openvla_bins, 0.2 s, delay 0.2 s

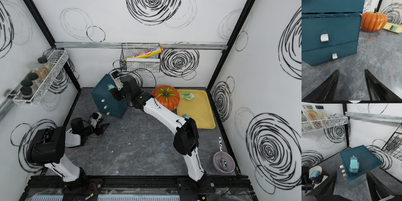R -204 -75 782, -70 -29 66, 68 -55 48, 69. L -311 146 935, 60 -31 74, 77 47 -43, 59. Camera 887, 1 -64 -77

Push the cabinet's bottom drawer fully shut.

128 128 129 128 128 128 195 129 126 130 128 128 128 166
